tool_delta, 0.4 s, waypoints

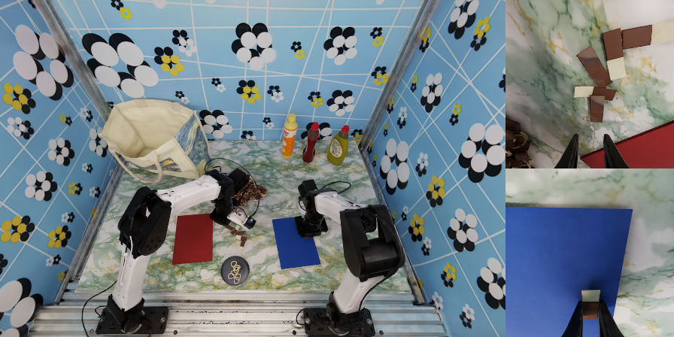R 192 865 394, -1 100 0, 99 1 12, 13. L -104 844 440, -1 100 2, -47 1 -88, 24. Camera 886, -1 77 63, 100 1 0

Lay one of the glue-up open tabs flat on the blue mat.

R497501502500500500495 L504505506498501502501
